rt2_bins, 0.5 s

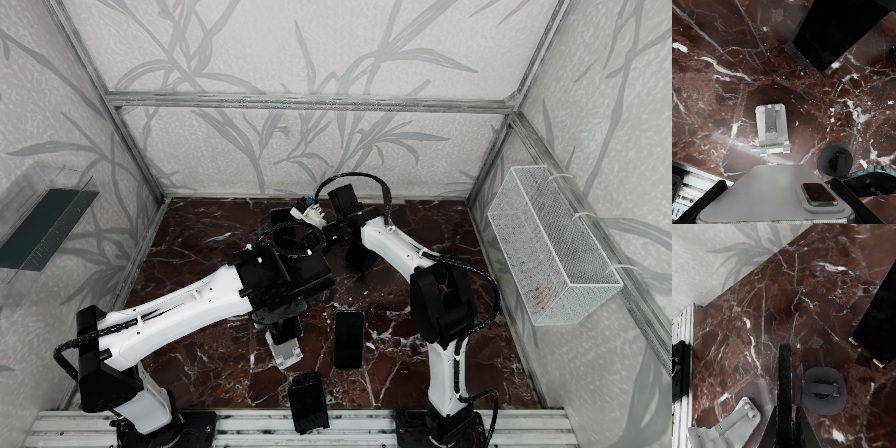R 388 32 185, 6 81 -58, 84 -36 -41, 11. L 198 61 229, 34 11 -93, 40 -92 3, 71. Camera -116 -47 886, 64 -2 -77, 0 -100 2

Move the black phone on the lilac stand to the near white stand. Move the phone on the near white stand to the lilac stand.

0 109 95 122 123 119 158 255 165 132 139 127 128 86 99
